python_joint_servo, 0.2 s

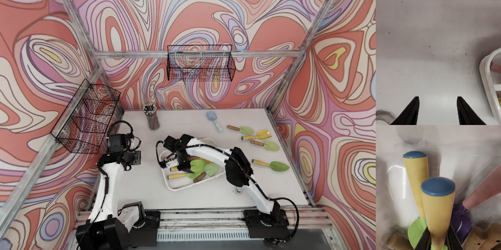R joints 58 136 121 -72 -4 -45, 243 100 63, -3 7 -100, 97 22 -2, 21. L joints 11 61 51 -52 4 8, 257 340 163, 48 2 -88, 4 -100 0, 50. Camera -122 64 892, 63 0 -78, -1 -100 -1
right.servo_j([1.008, 2.368, 2.107, -1.265, -0.062, -0.787])
right.gripper.move(0.021)
left.servo_j([0.200, 1.063, 0.889, -0.900, 0.079, 0.138])
left.gripper.move(0.050)

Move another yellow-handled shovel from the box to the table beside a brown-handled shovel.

right.servo_j([0.865, 2.231, 2.117, -1.413, -0.058, -0.817])
right.gripper.move(0.000)
